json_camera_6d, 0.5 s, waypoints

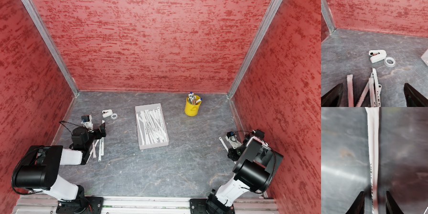R 401 270 920, -9 42 90, 95 -23 20, 28. L -369 104 938, -1 -51 86, 100 -6 -3, 89. Camera 894, 1 -63 -78
{"right": {"position": [0.401, 0.270, 0.920], "rotation": [-0.290, -0.878, 0.380, 0.953, -0.228, 0.201], "gripper": 0.028}, "left": {"position": [-0.369, 0.104, 0.938], "rotation": [-0.071, -0.856, -0.513, 0.997, -0.064, -0.031], "gripper": 0.089}}

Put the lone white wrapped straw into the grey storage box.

{"right": {"position": [0.399, 0.273, 0.926], "rotation": [-0.288, -0.876, 0.388, 0.952, -0.220, 0.211], "gripper": 0.018}, "left": {"position": [-0.369, 0.103, 0.938], "rotation": [-0.070, -0.855, -0.513, 0.998, -0.063, -0.030], "gripper": 0.090}}
